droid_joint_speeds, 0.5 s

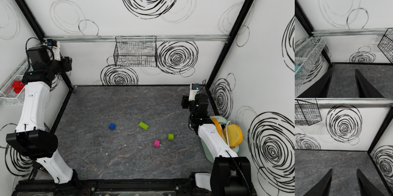R joints 0 75 48 11 0 0, 429 -303 254, 96 0 -27, 0 -100 0, 56. L joints 10 105 120 -36 8 5, 531 369 422, 94 2 -34, 1 -100 -4, 55. Camera -119 -55 881, 64 -1 -77, -1 -100 1

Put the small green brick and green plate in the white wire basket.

[0.00, 0.00, 0.01, 0.00, 0.00, 0.00, 0.39, -0.40, 0.31, 0.20, -0.21, 0.06, 0.21, 0.40]
